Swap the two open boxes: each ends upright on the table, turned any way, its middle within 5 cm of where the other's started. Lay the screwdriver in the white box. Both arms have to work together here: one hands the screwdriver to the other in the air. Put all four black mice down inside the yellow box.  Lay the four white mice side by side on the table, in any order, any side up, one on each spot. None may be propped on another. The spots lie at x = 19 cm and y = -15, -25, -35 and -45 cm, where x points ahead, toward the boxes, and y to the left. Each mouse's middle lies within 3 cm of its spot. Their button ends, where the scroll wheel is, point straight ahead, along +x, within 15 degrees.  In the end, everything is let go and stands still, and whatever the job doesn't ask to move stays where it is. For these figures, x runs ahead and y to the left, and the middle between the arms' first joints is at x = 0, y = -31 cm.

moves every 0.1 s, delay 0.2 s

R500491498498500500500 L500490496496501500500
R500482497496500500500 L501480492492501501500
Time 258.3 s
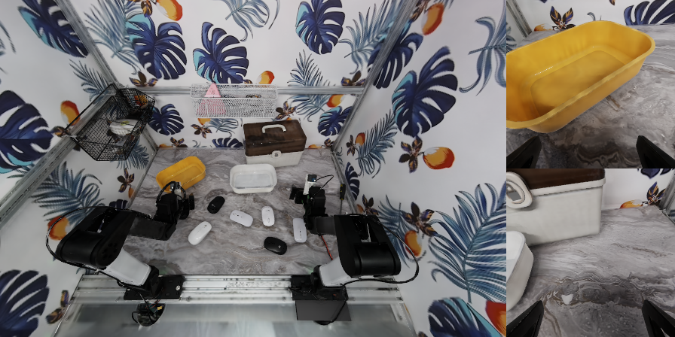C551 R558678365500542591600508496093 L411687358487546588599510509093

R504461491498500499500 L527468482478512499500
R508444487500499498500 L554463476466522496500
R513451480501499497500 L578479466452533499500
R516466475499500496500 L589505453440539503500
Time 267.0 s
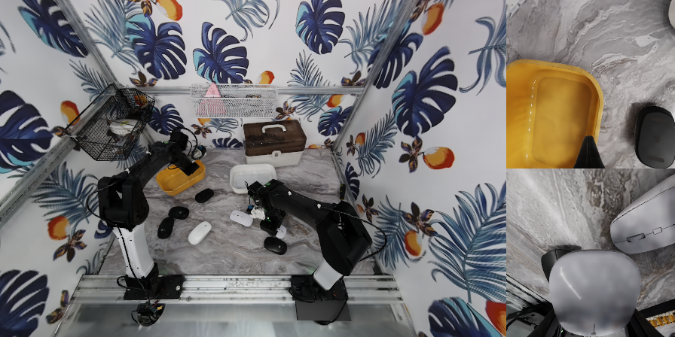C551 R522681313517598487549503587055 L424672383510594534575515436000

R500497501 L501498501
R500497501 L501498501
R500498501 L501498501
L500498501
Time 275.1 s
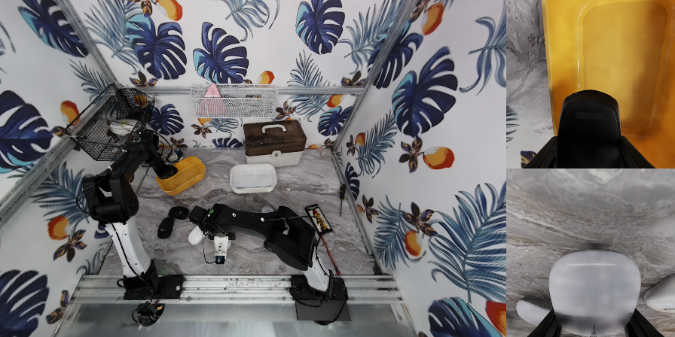C551 R469689311500598519400501499055 L388677384495596529564525427057

L499498503
L499496503
L500496502
L499497501
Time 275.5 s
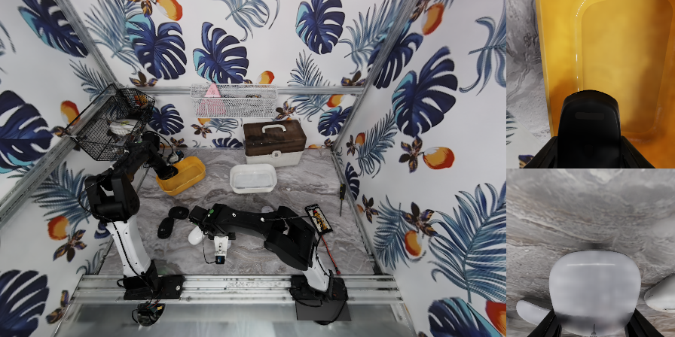C551 R469689311500598519400501499055 L388678384495596529563525427057

hold
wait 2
R499508500 L496508500501501500490
R498516501 L490517500502501500490
R499522501 L490533500
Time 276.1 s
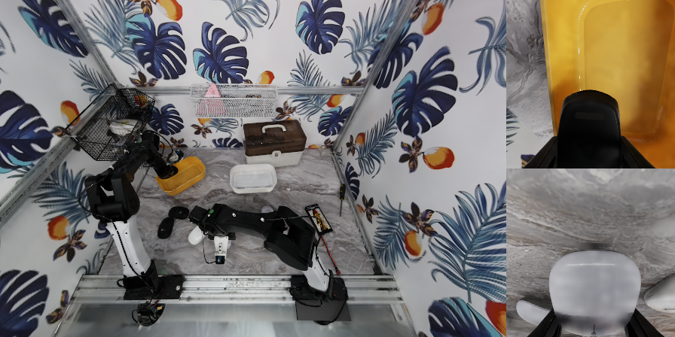C551 R469689311501598519400501499055 L388677385495595530563526427057

R498524501 L490546500
R498518501500500501530 L493544502500500499490
R496510502500500501530 L497539503
R495505503501500502527 L499526501500500498514
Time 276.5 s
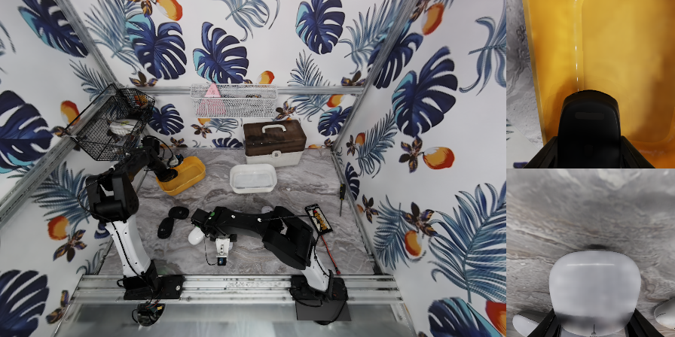C551 R471696311502598518400502499057 L385687385494595530563527427057

R496504502 L500515499500500498510
R500488500499501500500 L500508499500500498509
R504471498498502498500 L500508496
R508452503494519499500 L504496493497500498500
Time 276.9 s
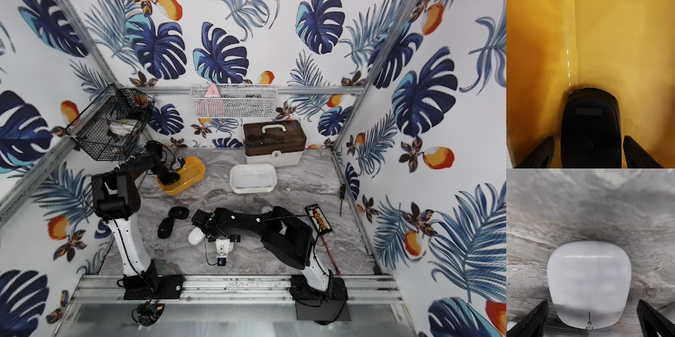C551 R470696311501598519400501499084 L385692386494595531562528427067

R510436509491536502500 L507485491496499497500
R515444515488553505500 L513460490496499497500
R524459518485564506500 L519436493497499498500
R529475516483569508500 L533427485496498498490
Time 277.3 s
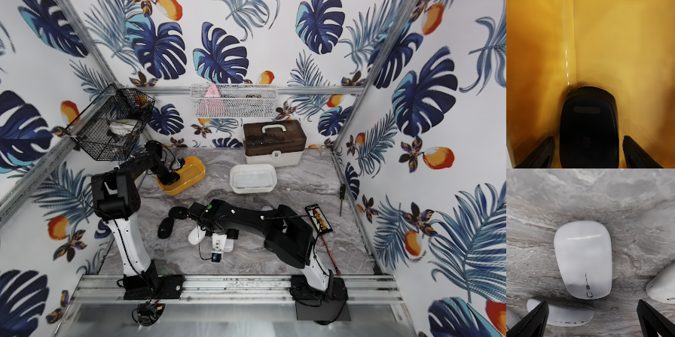C551 R470682314502599512403499523084 L385690385494596529562526426067

R525480514483571512500 L549428474493497498490
R519479516487572517500 L563448457489497497480
R516478517490573519500 L568467447486496497485
R511480522494573522500 L557495449485495498483
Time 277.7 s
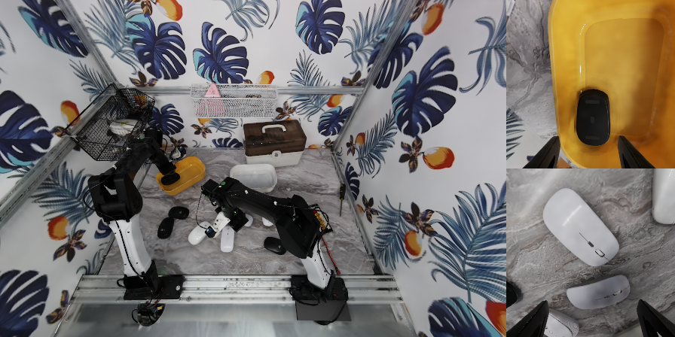C551 R481678321498600497440501580084 L397670386496596529562525426051

R507482527498573524500 L545515457487495499491
R503493528502568524496 L522527470489494500495
R499502530505563523500 L507529482493495500500
R492513525505542517500 L497514493499495501500
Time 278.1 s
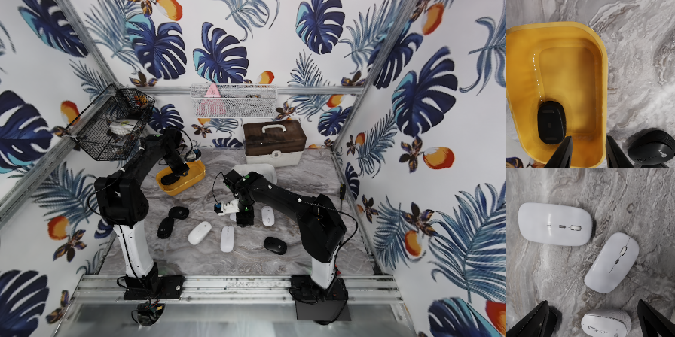C551 R490676325482598499506502600083 L416672373498599515561513422034

R486520521505524512500 L497506497500496501500
R485510520506512509500 L497499497501497501500
R487504518506507507500 L497497497
R490499515505505505500 L497497496
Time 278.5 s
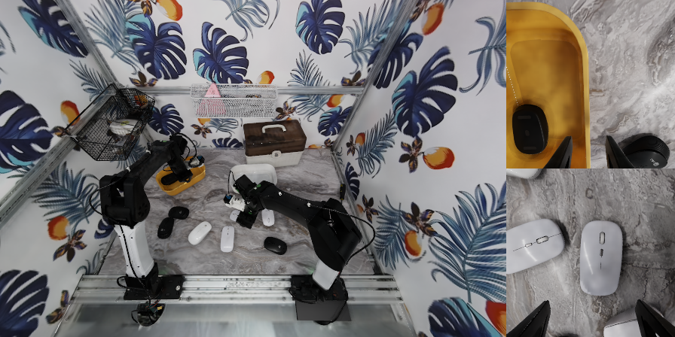C551 R491683327474596507537503593081 L416676373498599514563513423034

R492498513504504504500 L497498494
R495499510503503503500 L498497494
R495500509503502502500 L498496495
R496500508503502502500 L499494497
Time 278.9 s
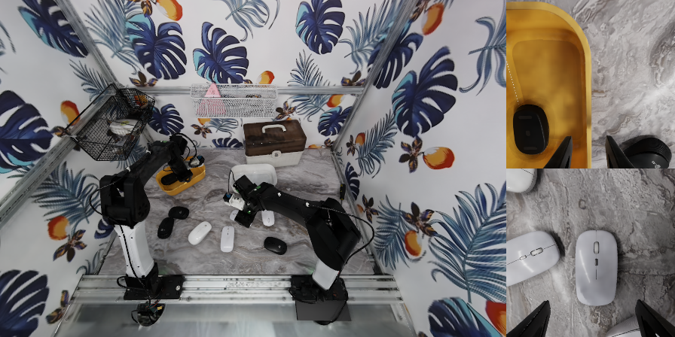C551 R489683328471595510539502592081 L416677372497599514564513424034

R498500505 L499494498
R499500504 L500497498
L500501498
L500502499
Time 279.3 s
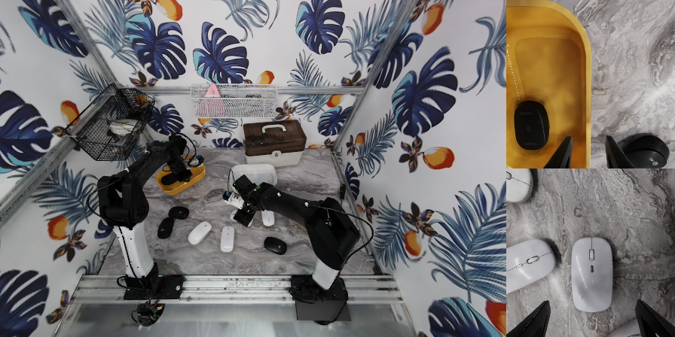C551 R488683330470595513541501591081 L415676372497599515564514425034

L500502499
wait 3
R499506501 L499512502
R497512503 L498522505501501499500
R496518504 L497533507
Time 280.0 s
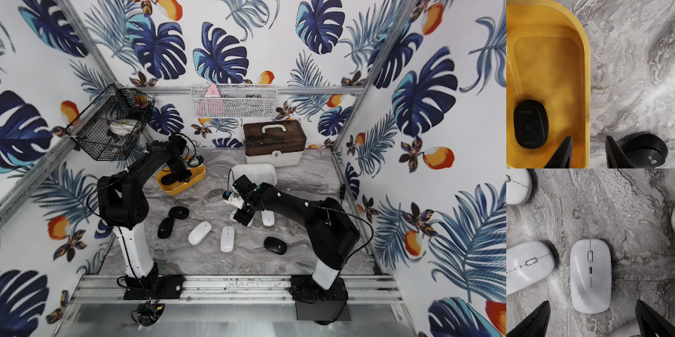C551 R488683330470594513541500591081 L415676371497599514564513425034

R495520504 L496538510
R494520504 L498536512502502499500
R493518505 L500535512501503499500
R494517505 L502528510
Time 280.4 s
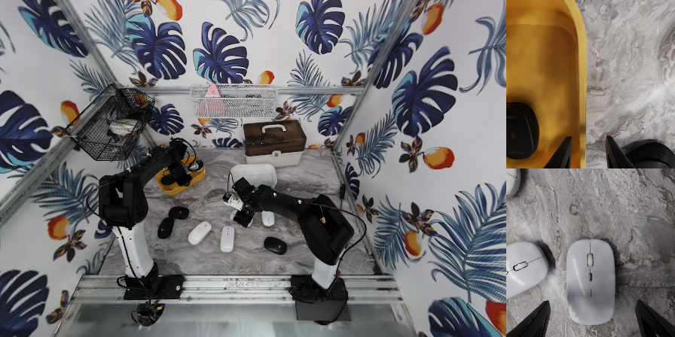C551 R487689331471595512541501591081 L414683370496599514565513425034

R494516505 L503521507
R495512504 L503514505
R496508504 L503512504
R496505503 L503512503499502499465
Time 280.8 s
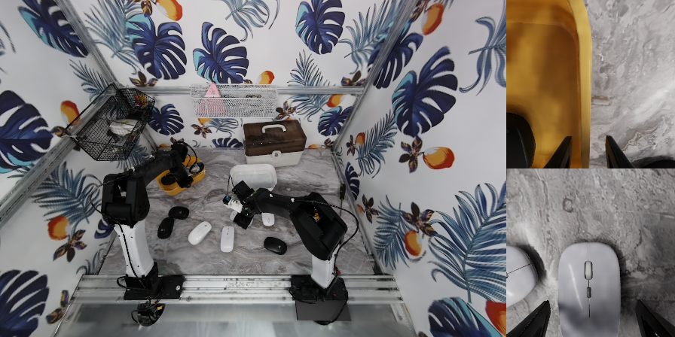C551 R486696332471595512541501591081 L413688372496599515565514425034

R496504502 L502512502498502499465
R497504501501500500460 L502509500498501499486
R498503500500500500460 L502508500
R499501500500500500460 L502508500
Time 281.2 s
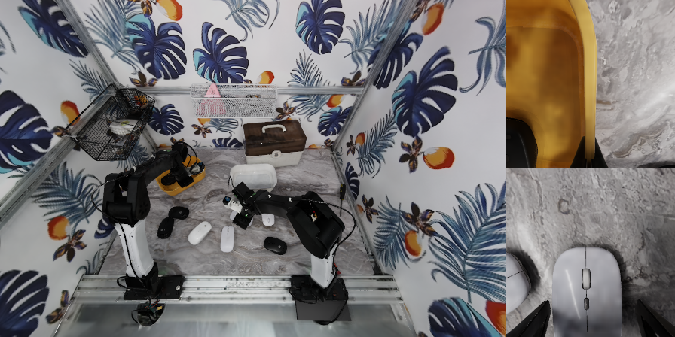C551 R486698332470595513541501591062 L413689373496599516564514425004

R499501500500499500460 L502508500
R500488498499500499460 L502492497497501499496
R502476497498501499460 L502476495496502499496
R505452493499511499490 L507451488497510500496
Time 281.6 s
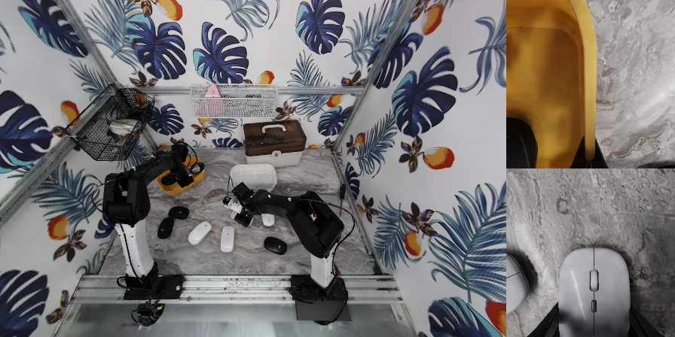C551 R486698332471595513541500591055 L413689373497599515564514425004

R506430491500520500490 L512427482500518500496
R508430482503538502490 L524433463503538500496
R511443474504553503490 L536441445506555500496
R519471464502562502490 L546459430506568499496
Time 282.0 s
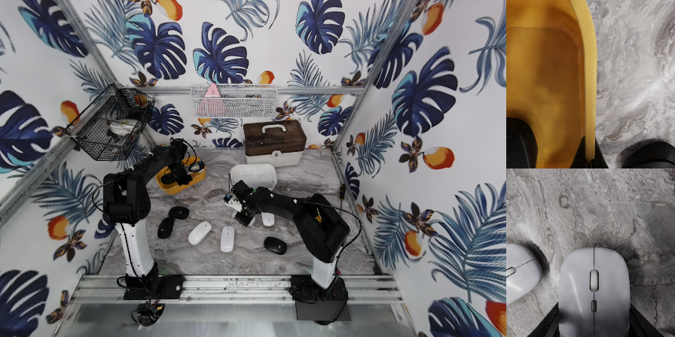C551 R488689330475596514551501586055 L414682370499600509557508418004

R526493461499568501490 L550477426505573499496
R528510465499567500490 L546497433505569499496
R525516470502565501490 L541509441506565498496
R520521481504548501490 L529514464507546497496
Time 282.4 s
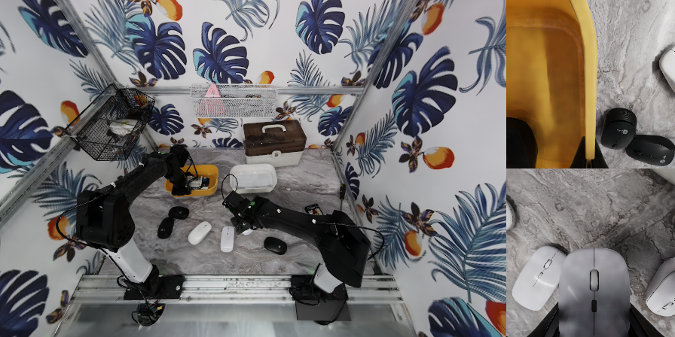C551 R490681315487596526591500542055 L428675344507600505490506401004

R515526490504532501490 L519515484507528497496
R510519500504519500490 L511505502509514496496
R504508504504511501490 L508495509509507496496
R497496506505505502490 L507488510508504496496
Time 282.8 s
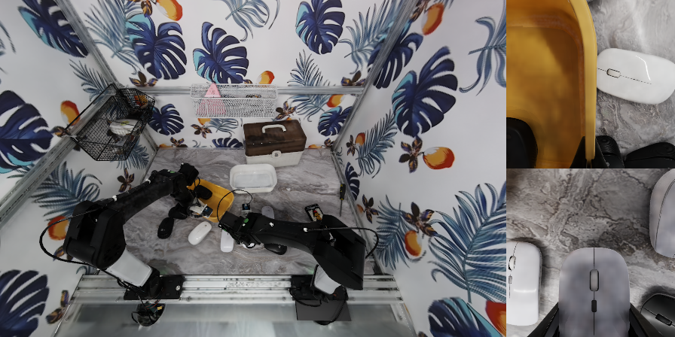C551 R496691308500596529600498506055 L434684332509600499454503411004

R497493506505503502490 L507486508507502497496
R499493504504501500490 L506486505506501497496
R500494504503501500490 L505487504505501497496
R500494503 L505487503505501497496
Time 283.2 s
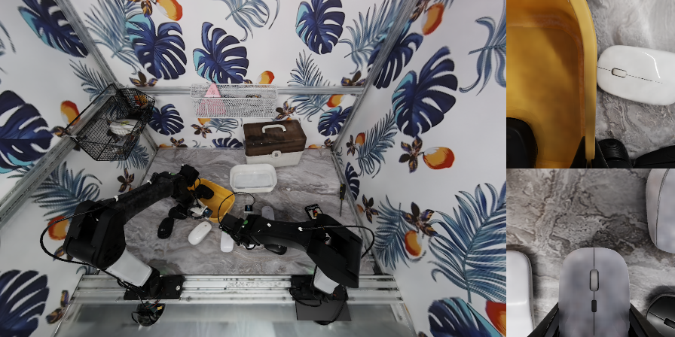C551 R495691309500595530600500501055 L434684333510599502452507413004

R500495502 L504490503503501498496
R500495502 L503494502
R499495501 L502498501
R499496501 L502498501
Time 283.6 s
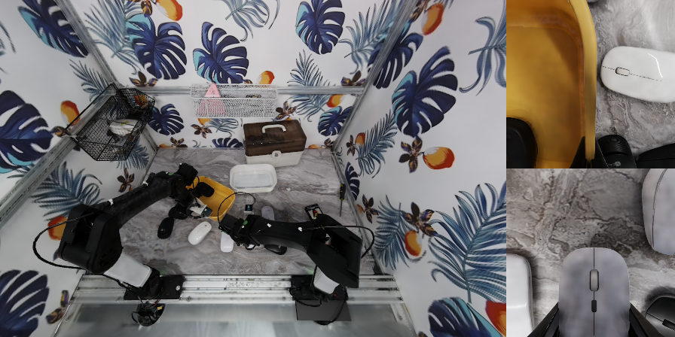C551 R495691310501595532600499501055 L435682334512599505452511413004

R498496501 L501498501
R498496501 L501499502
R498497501 L500499501
R499498500
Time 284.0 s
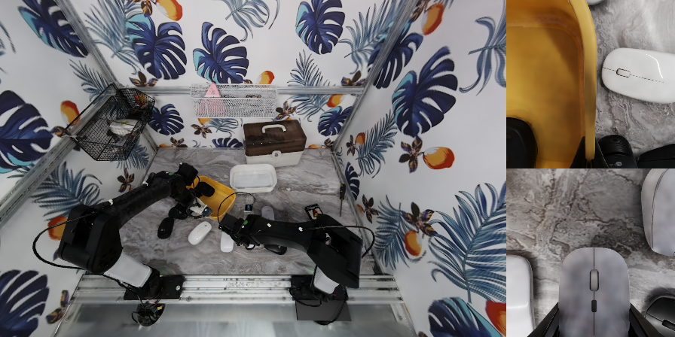C551 R495690310500595533600500501055 L436681334513599506451512413004

hold
L500502499
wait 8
R499508500 L498509504500501500496
R498517501501500501490 L497518508501502500496
R499523500 L497524507
R502530499500500499490 L497527504
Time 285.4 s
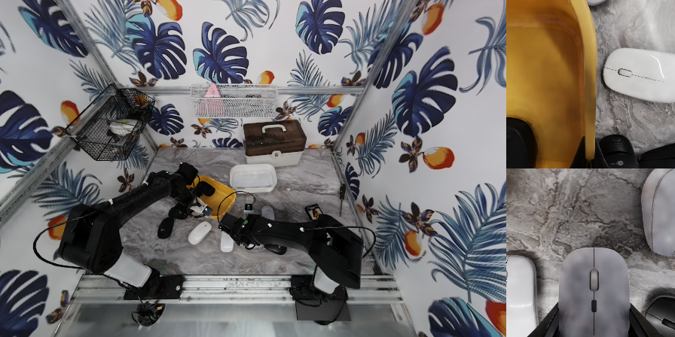C551 R494690310499594533600501501055 L436681335513599506451512414004

R504527498499499497530 L496519501500500500530
R504521498499499497530 L496512502500500500530
R504515498499500498526 L497507502500500500522
R505514497499500497500 L496507499
